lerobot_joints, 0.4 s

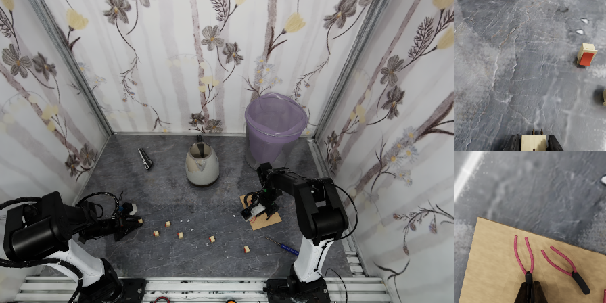R joints 13 106 61 -50 -11 -112, 276 -206 17, -12 17 -98, 82 57 0, 5. L joints 32 97 29 -23 55 91, 237 287 17, 40 -71 -57, -87 -49 1, 21. Camera -114 -52 864, 65 -2 -76, 0 -100 2
{"right_j1.pos": 12.5, "right_j2.pos": 105.7, "right_j3.pos": 61.3, "right_j4.pos": -49.7, "right_j5.pos": -10.8, "right_j6.pos": -112.3, "right_grip.pos": 5, "left_j1.pos": 32.1, "left_j2.pos": 97.3, "left_j3.pos": 29.0, "left_j4.pos": -22.8, "left_j5.pos": 55.3, "left_j6.pos": 91.1, "left_grip.pos": 22}

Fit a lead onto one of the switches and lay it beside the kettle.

{"right_j1.pos": 12.8, "right_j2.pos": 104.6, "right_j3.pos": 62.3, "right_j4.pos": -52.2, "right_j5.pos": -10.7, "right_j6.pos": -112.4, "right_grip.pos": 0, "left_j1.pos": 31.9, "left_j2.pos": 94.4, "left_j3.pos": 30.3, "left_j4.pos": -27.3, "left_j5.pos": 55.0, "left_j6.pos": 90.8, "left_grip.pos": 0}
